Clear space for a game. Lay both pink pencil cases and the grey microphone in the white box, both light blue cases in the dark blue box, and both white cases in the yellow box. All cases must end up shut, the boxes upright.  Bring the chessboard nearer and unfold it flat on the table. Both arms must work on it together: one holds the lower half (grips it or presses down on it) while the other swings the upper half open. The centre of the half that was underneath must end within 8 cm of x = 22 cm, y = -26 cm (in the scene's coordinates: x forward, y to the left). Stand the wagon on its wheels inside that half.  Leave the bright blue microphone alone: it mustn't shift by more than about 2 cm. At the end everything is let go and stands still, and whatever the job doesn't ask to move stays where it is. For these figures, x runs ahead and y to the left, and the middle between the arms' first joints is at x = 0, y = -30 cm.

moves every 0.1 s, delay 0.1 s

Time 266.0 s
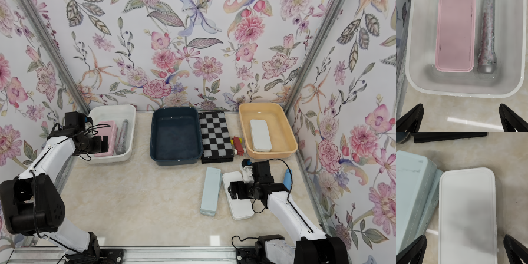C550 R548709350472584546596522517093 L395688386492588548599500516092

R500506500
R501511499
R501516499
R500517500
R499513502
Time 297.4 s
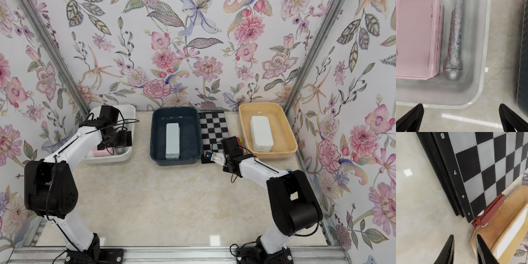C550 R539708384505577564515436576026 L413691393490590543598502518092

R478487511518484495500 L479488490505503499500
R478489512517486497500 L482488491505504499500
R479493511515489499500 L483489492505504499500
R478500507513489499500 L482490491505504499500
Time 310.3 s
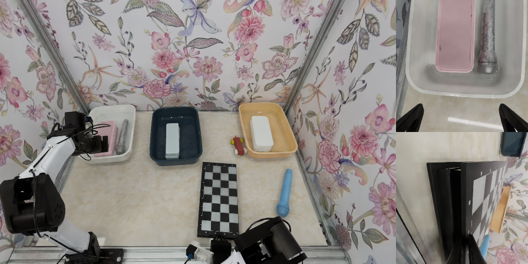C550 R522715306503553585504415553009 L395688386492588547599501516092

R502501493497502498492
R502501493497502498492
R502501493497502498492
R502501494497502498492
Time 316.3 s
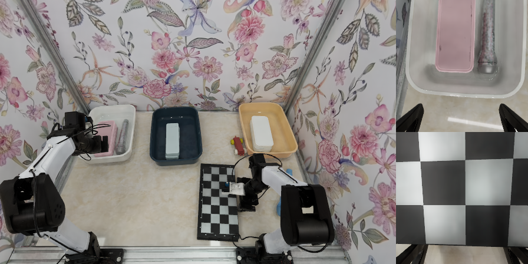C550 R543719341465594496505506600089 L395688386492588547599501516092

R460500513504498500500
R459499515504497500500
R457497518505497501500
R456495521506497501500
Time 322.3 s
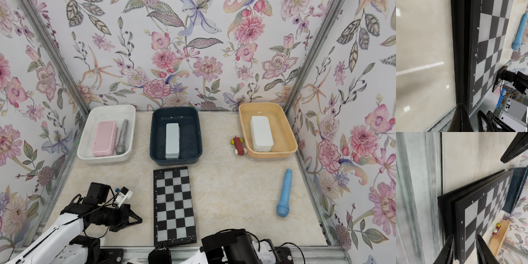C550 R472709295491565576492424564027 L450710317576565508564424509000

R503501499499498500500
R505500499498496500500
R506505503498497499500
R504507508499497499500
R500506510
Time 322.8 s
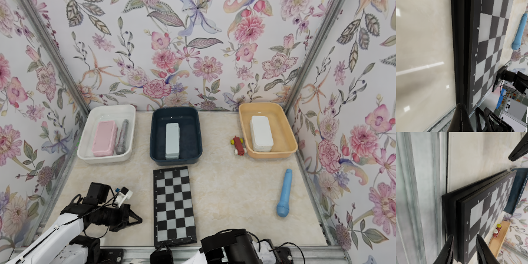C550 R473713294490565575489424564027 L450710317576565508564424509000

R499507511
R499504515
R498503517
R499500513
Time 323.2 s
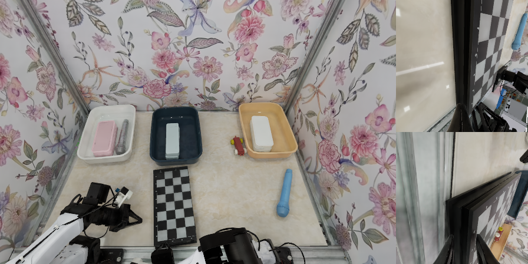C550 R472716297489565575489424565027 L450710317576565508564424509000

R499497508
R500495504
R502495504
R502496504499500500488
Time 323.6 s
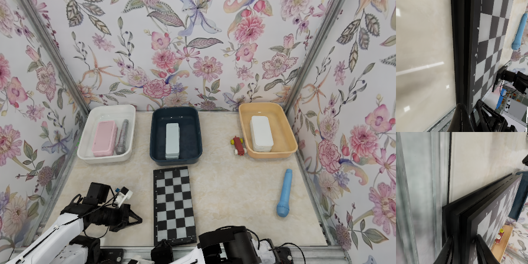C550 R472717298488566575489424565027 L450710317576565508564424509000

R503497504499500500488
R503499502498500500479
R503501500498500500485
R503503499497500499489
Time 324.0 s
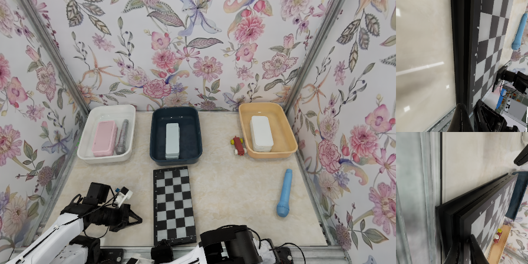C550 R471715299487564576491423563012 L450710317576565508564424509000

R504502499497500498489
R504502499497500498489
R504501497497500499490
R504500495497500500490
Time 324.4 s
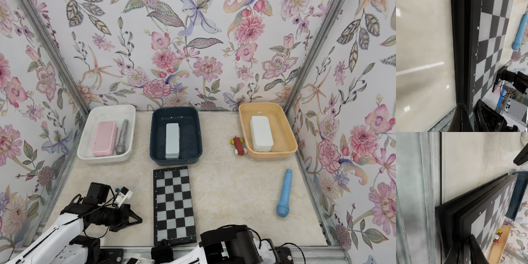C550 R472715299487564576491423563012 L450710317576565508564424509000

R504499492497500501490
R504498489497500502490
R505495488496501505490
R505492487496501508490
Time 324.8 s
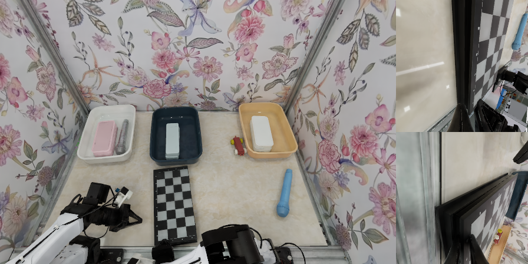C550 R472715299486564576490423563012 L450710317576565508564424509000

R505488489495501512490
R503484491495502517490
R501482493494502520490 L506502500
R498483494494502521490 L511503499
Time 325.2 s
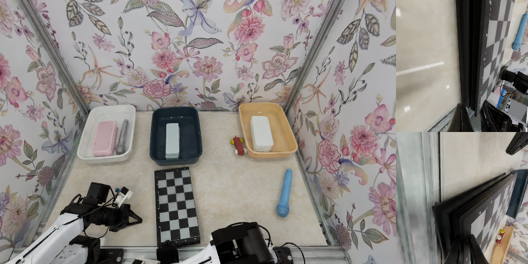C550 R476711298480564574496424565012 L450710316576565508564424509000

R497485495495503520490 L514504499500498500500
R495488495496503517490 L511505500500496500500
R495490494496503516490 L506504503499495500500
R496490495496503516490 L502502505499495500500
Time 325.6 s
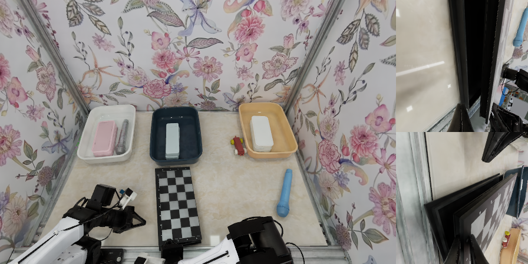C550 R477708298473563573504425566012 L454710315576565508564424506000

R497489495496502517490 L501502504499496499500
R497488495495502517490 L500503502
R496489495495503515490 L501503501
R494492495496503512490 L500503501
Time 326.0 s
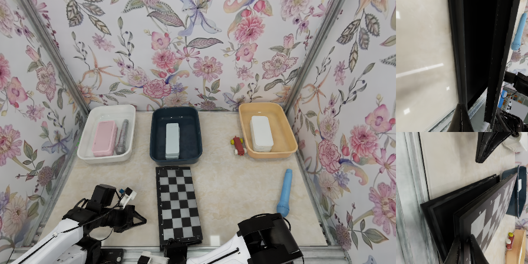C550 R479705298467562572510427568012 L454710316576565510564424508000

R493495495497503510490 L500502501
R493497495497502509490
R493497495497502509490
R493496495497503509490
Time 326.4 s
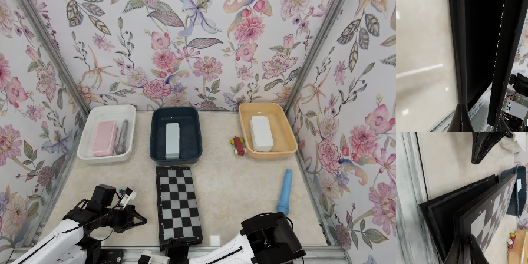C550 R479705298466561572512427567012 L454710316576564510564423508000

R493496495497502508490
R494497495497502506490
R495498496497501504490
R496499496497500502490
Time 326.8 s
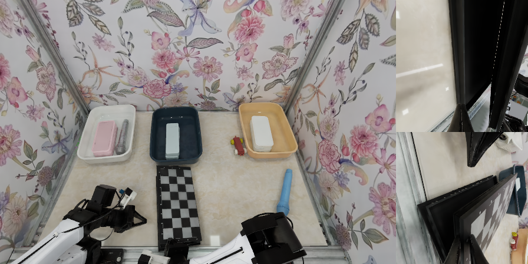C550 R478704298465559572517428567012 L454711316576564510564423508000

R496500496497500502490
R497499497
R497500497
R497500497
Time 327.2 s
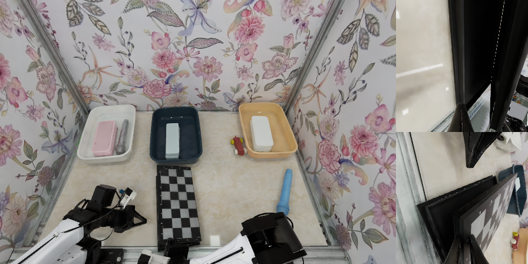C550 R478703298464559572518428567012 L454711316576564510564423508000

R497500497
R497500497
R498501497
R498501498
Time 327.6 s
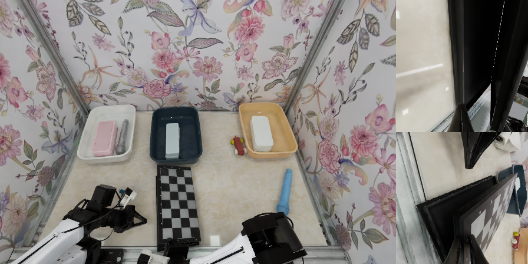C550 R477703298464559572520429568012 L454711316576564510564423508000

R499502498
R499502498
R499502498
R499502498
R499502498
R499502498
R499502498
R499502498
R500501498 L511503501
R500500498499499501490 L522506502
R501499499499499502490 L531508505
R501498499499499503490 L533507514502495501500
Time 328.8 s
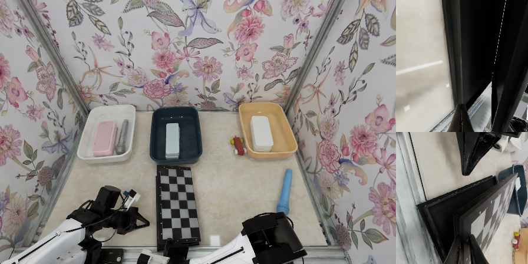C550 R477703298464559572519429568012 L459713313576565503565424507000

R502498499499499504490 L529506521504492500500
R504499500499500504490 L525506524506491498500
R506501501 L517507522506492497500
R506501502501500503490 L512508519506493497500
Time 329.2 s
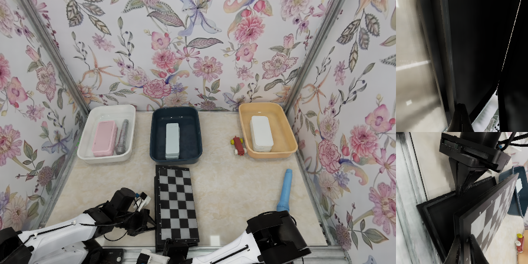C550 R477701297461559570522432570012 L467718314574567502566426509000

R507501502501500504490 L507509515506494498500
R508499502501500505490 L504511511505495499500
R511495503500501509490 L504505509503495500500
R513491504500501512490 L504500508502495502500
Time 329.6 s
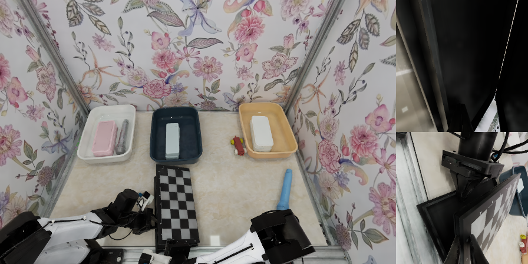C550 R478701297457558569525434571012 L469720316577563506563423508000

R516487505500501517490 L505496507501496502500
R518485506500502520490 L507492508501496502500
R518485507500502521490 L508489509501496502518
R517486507500503521490 L510486510502496502518
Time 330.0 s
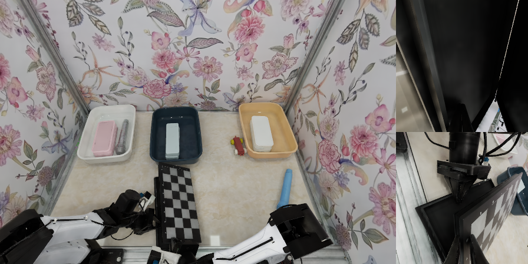C550 R483696297446553566535443574012 L471720316576565506564424509004

R517488508500504521490 L511484511502496501532
R517488508500504521490 L509487509501496502520
R512492507501505516490 L510485509501496501530
R507494507501505511490 L510486508501496501521
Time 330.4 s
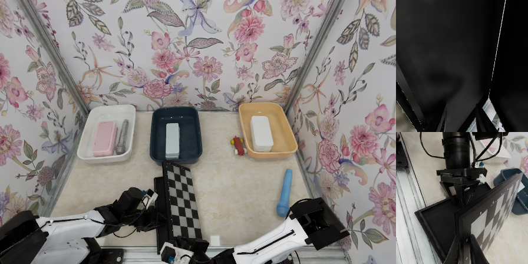C550 R488692297437544564544452576012 L474716317576565506564424508044

R503497506502505506490 L508488508502496501530
R504499507503505505490 L504493507501496501520
R505500507503505503490 L502494508502496501511
R506500508504505503490 L500498506501496501500
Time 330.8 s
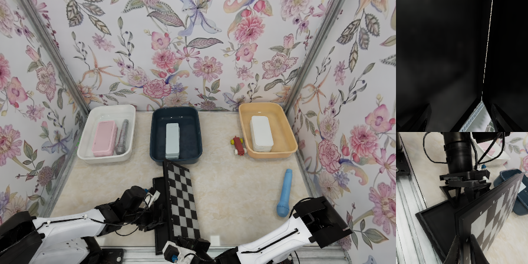C550 R487692297435543563545455577012 L476714318576565507564424508073

R506500508504505502490 L500497506501496501500
R506500508504505501490 L500497506501496501500
R505500508503504500515 L501496506502497500520
R505500507503504500515 L502496505502498500520
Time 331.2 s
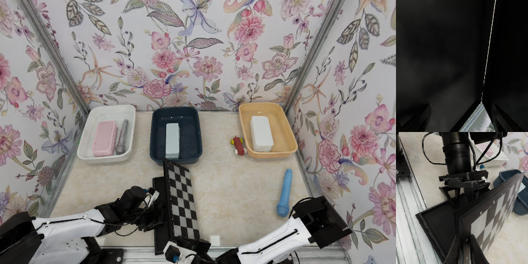C550 R487692297435541563547457577014 L476713318576565508564424509083

R505500507504503499512 L501498503501499500511
R507502508506502496500 L499503501
R507503508506502494500 L498503501
R506502506506501495500 L498503501
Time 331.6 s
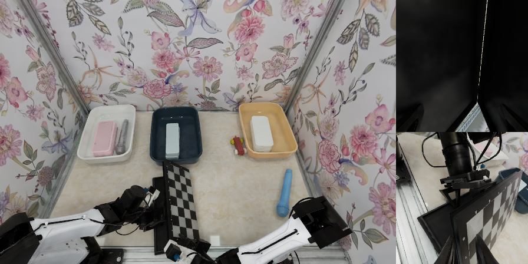C550 R487691297434540564550459576026 L476712319576564509564423509092

R508499500505500495500 L498503501
R510496494503500496500 L499503501
R512492492503501496500 L499503500
R510486489 L499503500
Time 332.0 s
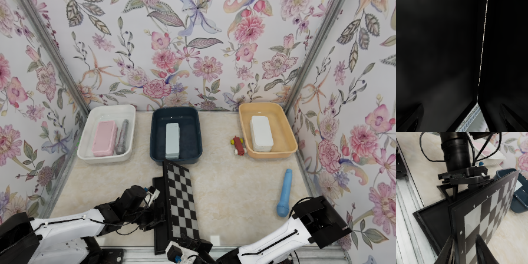C550 R490693296437540566547453574026 L476712319576564509564423509092

R505479489 L498502500
R502477490499502503500 L498502500
R499476492499502502500 L499502499
R496475493 L499502498
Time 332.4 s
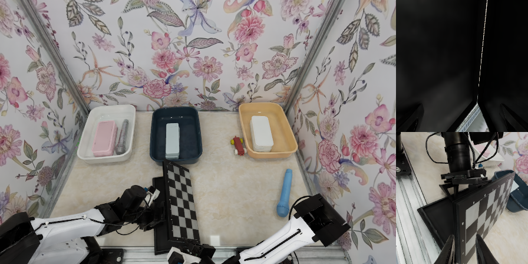C550 R491688293436540566548453574026 L476712319576564509564423509092

R491473494 L499502499
R488474494 L498502500
R490473506497505499500 L498502499
R492472518494509497500 L499502499
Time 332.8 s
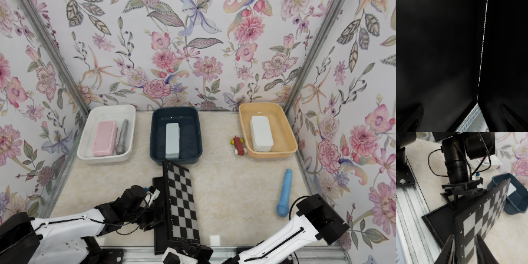C550 R487680291437539566549454574026 L476712319576564509564423509092

R494478530490514496500 L499502499
R494488536486517494500 L499502499
R495500534483517493500 L499502499
R496505530481517493500 L499502499
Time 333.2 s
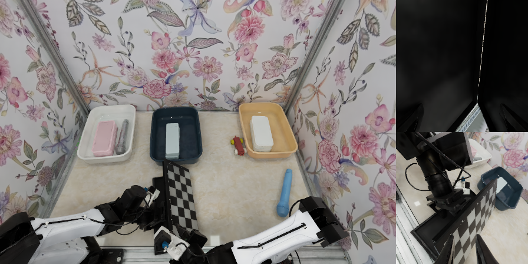C550 R484672303451546574563460567026 L476712319576564509564423509092

R497507526479517495500 L498502500
R497507524478518496500 L498502500
R497507523477519497500 L499502499
R498508522477519498500 L499502498
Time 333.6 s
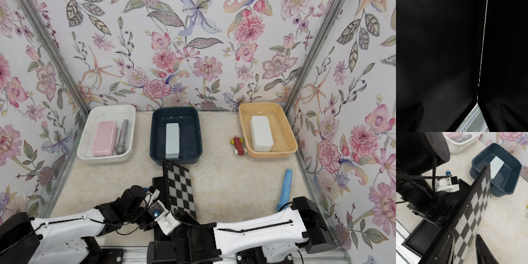C550 R482672314468560573575469558026 L476712319576564509564423509092

R499508521476519498534 L499502499
R499509521476519499534 L499502499
R498509521476518500518 L499502499
R498510521476518501500 L499502499
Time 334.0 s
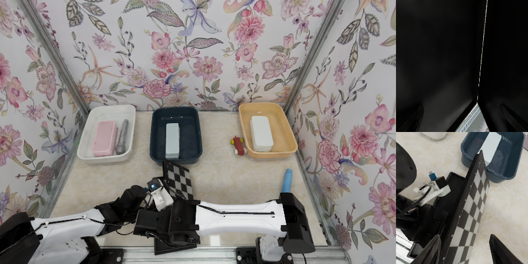C550 R480673325483574566586479546060 L476712319576564509564423509092

R498510522475518502500 L498502500
R496509523475518503500 L498502500
R495509522476516504500 L499502499
R495509519479513504500 L499502499
